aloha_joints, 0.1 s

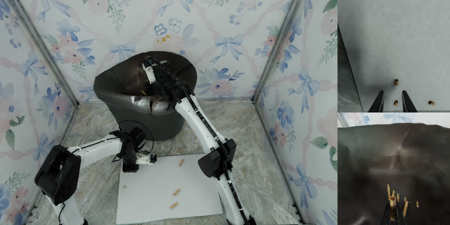R joints 34 132 154 -49 0 -1, 519 36 341, 74 48 -47, 55 -83 1, 6. L joints -32 105 70 -53 -1 52, 277 129 36, 2 -1 -100, -100 -9 -1, 25. Camera -115 -73 876, 66 3 -75, 0 -100 -4
[-0.559, 1.834, 1.217, -0.924, -0.014, 0.903, 0.27, 0.589, 2.312, 2.679, -0.850, 0.007, -0.022, 0.07]

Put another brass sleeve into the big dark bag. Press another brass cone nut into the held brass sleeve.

[-0.557, 1.835, 1.215, -0.941, -0.012, 0.912, 0.27, 0.591, 2.322, 2.692, -0.869, 0.007, -0.023, 0.00]
